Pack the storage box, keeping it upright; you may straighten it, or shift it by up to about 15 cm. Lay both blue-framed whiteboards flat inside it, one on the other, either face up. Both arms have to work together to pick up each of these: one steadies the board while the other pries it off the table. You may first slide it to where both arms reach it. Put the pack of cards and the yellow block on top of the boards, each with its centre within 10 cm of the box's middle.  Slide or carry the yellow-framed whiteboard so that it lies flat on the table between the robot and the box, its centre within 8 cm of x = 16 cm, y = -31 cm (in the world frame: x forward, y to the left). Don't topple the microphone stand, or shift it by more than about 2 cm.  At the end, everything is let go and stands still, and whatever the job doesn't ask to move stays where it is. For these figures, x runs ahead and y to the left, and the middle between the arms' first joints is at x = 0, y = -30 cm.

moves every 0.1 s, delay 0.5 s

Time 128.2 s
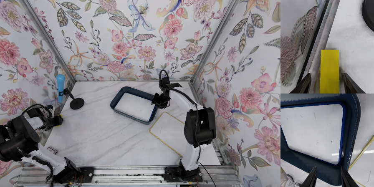C550 R525669365462591515584541464039 L349696351483583553596500530055

L500500499500500500460
L500500500500500500464
L500500499500500500473
L500500500500500500473
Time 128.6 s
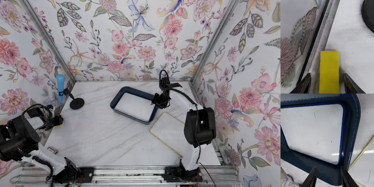C550 R525669365462591515584541464039 L349696351483583554596500530055

L500500500500500500473
L500500500
hold
L500501499
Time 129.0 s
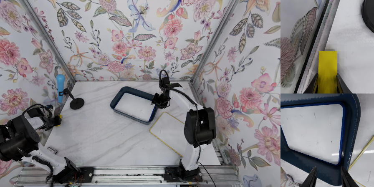C550 R525669365462591515584541464039 L349696351483583554596500530028

L500500500
R510496503501503495496 L500493500
R519492506501505491500 L500487500
R545500511504512480478 L508471502500503500490
R567508515506519472480 L517455504500505500490
R579529510506522467480 L540446512501511501490
R582543506506523466489 L558443519502516502490
R570550502506520469491 L573453520501519501490
R559548504508517473500 L577462518499519500490
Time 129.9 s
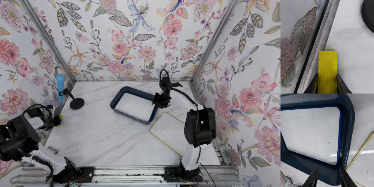C550 R529668367469593518585536462026 L350696351484583553596500530028

R542535508509513480500 L575467516499518500490
R529526510508510486500 L574467517500518500490
R517515511506507491500 L573467518501517501490
R510513507503505494500 L573468519501517501490
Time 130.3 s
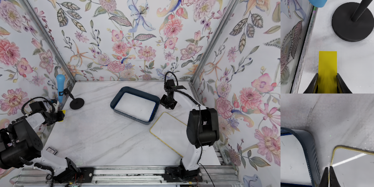C550 R552680367503597523584510446000 L367682357492582556599500513028

R507513502500503496500 L573470520502517501490
R505514498498503497500 L573473520502517501490
R505515496497503498500 L573481521500517501490
R504515496497502498500 L574488521499518501490
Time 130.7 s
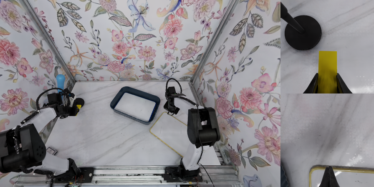C550 R561687369520593530580503439000 L394676363507584554599499488028

R504513496497502498500 L574492521499518501490
R502507497 L574492521500518501490
R501501500 L575493521500518501490
R500499500 L576495522500519501490
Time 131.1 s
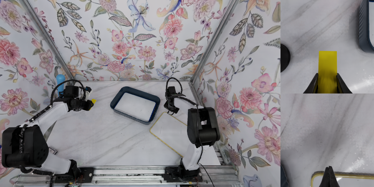C550 R562687370522592532579503439000 L421668371520582553594500465028

L576499521500520501490
L576502520500521501490
L568511516500519500490
L560517514500517500490
